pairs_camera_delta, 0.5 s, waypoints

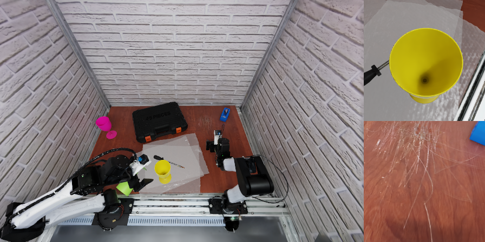R 224 133 958, -4 -38 92, 100 -9 1, 94. L -169 241 673, 62 15 77, 51 67 -54, 94. Camera 891, 1 -63 -78

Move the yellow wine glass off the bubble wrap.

L: position x=+57 y=+7 z=+57 rotation rx=+0.4 ry=+0.3 rz=-0.3
